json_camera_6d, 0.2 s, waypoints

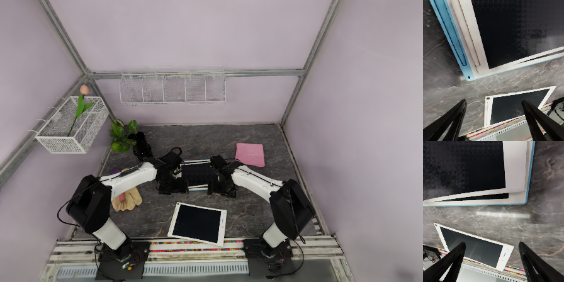R 34 258 839, -23 62 75, 97 17 16, 87. L -163 253 851, 25 65 71, 96 -10 -25, 90. Camera 874, 0 -64 -77
{"right": {"position": [0.034, 0.258, 0.839], "rotation": [0.032, -0.765, 0.643, 0.973, 0.172, 0.156], "gripper": 0.087}, "left": {"position": [-0.163, 0.253, 0.851], "rotation": [0.090, -0.749, 0.656, 0.964, -0.101, -0.247], "gripper": 0.090}}

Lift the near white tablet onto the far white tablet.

{"right": {"position": [0.032, 0.290, 0.819], "rotation": [0.096, -0.761, 0.641, 0.970, 0.217, 0.113], "gripper": 0.087}, "left": {"position": [-0.160, 0.275, 0.830], "rotation": [0.105, -0.760, 0.642, 0.963, -0.083, -0.255], "gripper": 0.090}}
